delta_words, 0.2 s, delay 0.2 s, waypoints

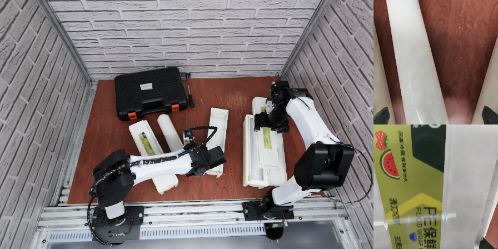R 352 732 413, 1 100 5, 99 0 -11, 88. L 15 778 317, -15 81 57, 98 4 20, 97. Camera 878, 1 86 51, 100 -1 0

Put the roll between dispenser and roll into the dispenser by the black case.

R left 1 up 1 tipaway 0 close 41 L left 25 up 30 away 40 tipnear 5 ccw 7 tipright 4 open 1
